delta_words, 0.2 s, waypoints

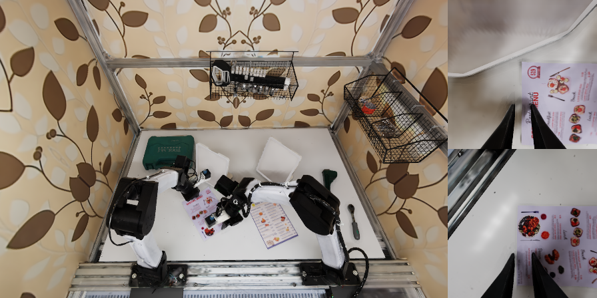R -20 859 305, -42 87 -27, -56 -1 83, 26. L -142 864 448, 27 94 18, 56 0 -83, 25. Camera 885, -1 77 63, 100 1 0

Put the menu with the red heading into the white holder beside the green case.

R right 4 down 23 near 2 tipnear 1 tipright 1 open 1 L left 1 down 19 near 5 tipnear 1 open 1
